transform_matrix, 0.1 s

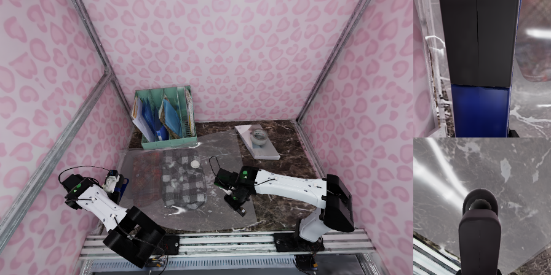R 139 -39 110, 4 4 -100, 68 -74 0, 21. L 150 485 135, 27 9 -96, -6 -99 -11, 33. Camera -123 79 873, 64 0 -77, -2 -100 -1
right matrix: 0.736 0.676 0.042 0.139 0.674 -0.737 0.039 -0.039 0.057 -0.001 -0.998 0.110; gripper: 0.021
left matrix: 0.961 -0.060 0.269 0.150 -0.087 -0.992 0.090 0.485 0.261 -0.110 -0.959 0.135; gripper: 0.033

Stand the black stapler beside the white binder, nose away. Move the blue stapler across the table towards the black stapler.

right matrix: 0.784 0.614 0.093 0.152 0.609 -0.789 0.078 -0.046 0.121 -0.005 -0.993 0.138; gripper: 0.000
left matrix: 0.929 -0.201 0.312 0.170 -0.224 -0.974 0.039 0.470 0.296 -0.106 -0.949 0.152; gripper: 0.000
